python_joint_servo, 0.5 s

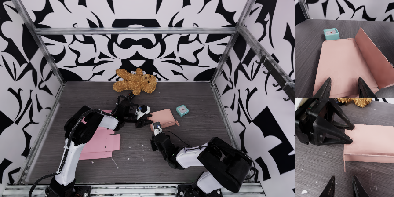R joints 46 85 19 31 23 14, 281 -111 58, 79 26 -55, 32 -95 3, 29. L joints -33 132 71 37 47 21, 388 -85 54, 12 -94 -31, -99 -12 -2, 45. Camera -120 -52 878, 63 -2 -78, -1 -100 1
right.servo_j([0.795, 1.490, 0.324, 0.534, 0.394, 0.252])
right.gripper.move(0.029)
left.servo_j([-0.568, 2.304, 1.231, 0.643, 0.825, 0.363])
left.gripper.move(0.045)

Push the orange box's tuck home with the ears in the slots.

right.servo_j([0.776, 1.625, 0.400, 0.634, 0.422, 0.287])
right.gripper.move(0.030)
left.servo_j([-0.566, 2.313, 1.221, 0.619, 0.817, 0.364])
